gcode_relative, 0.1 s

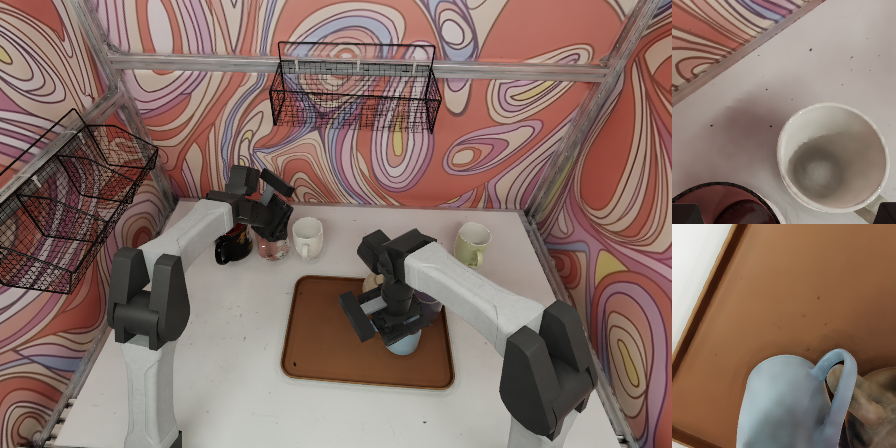R 305 -134 101, 0 1 -100, 87 50 0, 65. L 528 180 103, 54 -46 -71, -67 -75 -3, 31. Camera -85 -11 790, 69 5 -72, 6 -100 -1

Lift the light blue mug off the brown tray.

T1 G91 G1 X0.0 Y0.0 Z0.0 A0.1 B-0.1 C0.0 S24.5
T2 G91 G1 X-1.3 Y0.3 Z2.1 A0.0 B0.1 C0.0 S29.9
